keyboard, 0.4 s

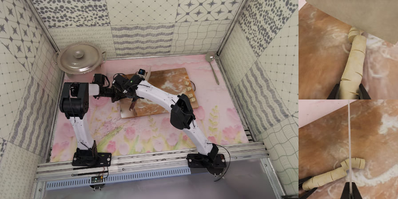R -34 815 548, 21 77 60, 94 1 -34, 3. L -130 909 574, 85 48 20, 24 -1 -97, 25. Camera 944, 2 86 51, 100 -2 0

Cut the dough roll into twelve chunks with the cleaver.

R> d2 f1 s1 x3 L> a1 x1
